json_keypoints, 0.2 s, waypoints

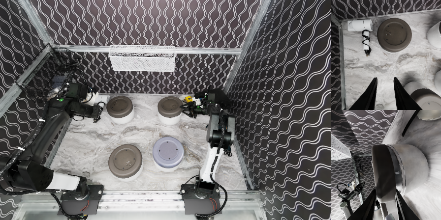R 461 -236 128, 36 85 -39, -17 -35 -92, 39. L 340 250 243, 51 -8 -86, -13 -99 1, 34. Camera -153 -94 885, 62 -3 -78, -1 -100 3
{"right": {"points": [417.1, -338.1, 174.2, 465.7, -226.2, 154.7, 455.8, -246.8, 100.5]}, "left": {"points": [279.5, 259.5, 345.5, 336.9, 223.7, 242.8, 344.1, 276.9, 242.3]}}

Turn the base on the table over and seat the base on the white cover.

{"right": {"points": [416.7, -340.7, 171.1, 466.1, -226.4, 158.1, 454.2, -251.0, 92.3]}, "left": {"points": [280.1, 260.2, 345.5, 337.0, 223.4, 242.9, 344.2, 277.3, 241.9]}}
